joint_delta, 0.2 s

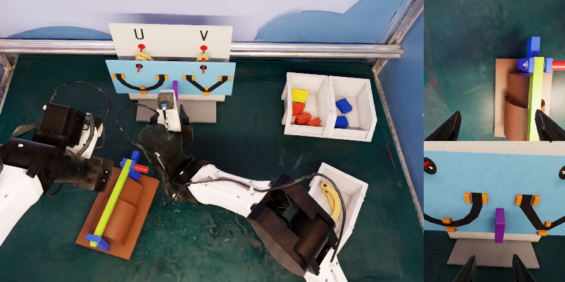R joints 50 129 88 22 48 13, 471 61 147, 97 0 -23, 0 -100 3, 39. L joints -12 83 67 -53 -2 4, 314 238 144, 35 -3 -94, -26 -96 -6, 85. Camera -2 -3 859, 48 -4 -88, -2 -100 3

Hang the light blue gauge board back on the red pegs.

R506472483499515511501 L500500500500500500501
